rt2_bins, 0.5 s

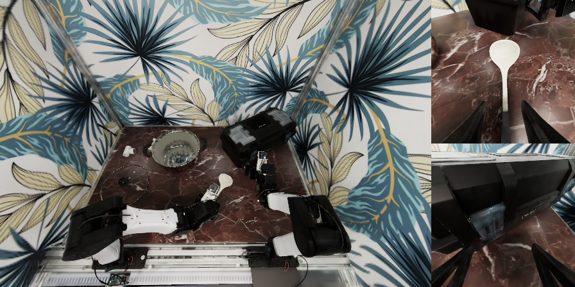R 391 -293 92, 92 -5 -40, -2 -100 7, 93. L 220 -63 55, 67 -40 -62, -51 -86 0, 56. Camera -39 -63 796, 62 -2 -78, -1 -100 1

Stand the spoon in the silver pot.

0 128 128 128 128 128 128 0 130 125 123 128 128 128 104
